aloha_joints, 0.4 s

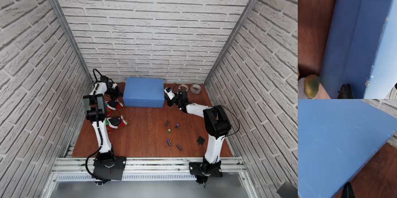R joints 22 117 71 16 -21 -19, 494 -46 108, 62 62 -48, 74 -66 12, 0. L joints 14 125 101 -51 40 -16, 484 315 102, 35 -58 -73, 28 -68 67, 0. Camera -135 83 886, 61 1 -79, 7 -100 4
[0.252, 2.176, 1.764, -0.898, 0.703, -0.271, 0.00, 0.382, 2.035, 1.236, 0.281, -0.361, -0.330, 0.00]

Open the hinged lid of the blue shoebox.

[0.213, 2.081, 1.652, -0.854, 0.733, -0.329, 0.00, 0.394, 2.035, 1.243, 0.290, -0.421, -0.341, 0.00]
